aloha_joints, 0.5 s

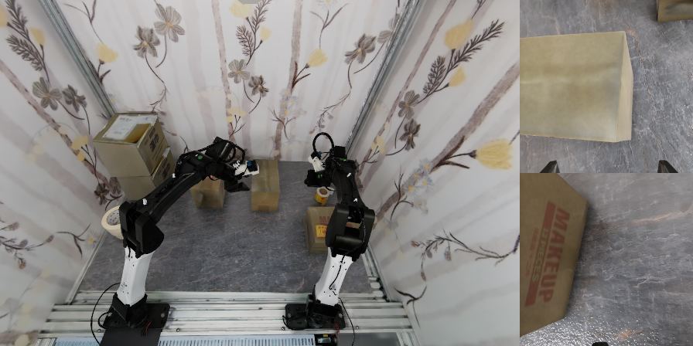R joints -12 115 105 -57 -29 -14, 476 -317 172, 42 41 -81, 22 -91 -34, 0. L joints -32 124 128 -57 27 47, 417 -52 233, 20 -66 -73, -98 -8 -20, 59. Camera -111 -86 883, 67 -2 -75, 0 -100 3
[-0.566, 2.168, 2.231, -0.992, 0.473, 0.814, 0.62, -0.210, 2.000, 1.826, -1.000, -0.503, -0.246, 0.00]

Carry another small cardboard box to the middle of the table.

[-0.448, 2.178, 2.281, -1.071, 0.482, 1.091, 0.61, -0.161, 2.051, 1.806, -0.905, -0.611, -0.180, 0.00]
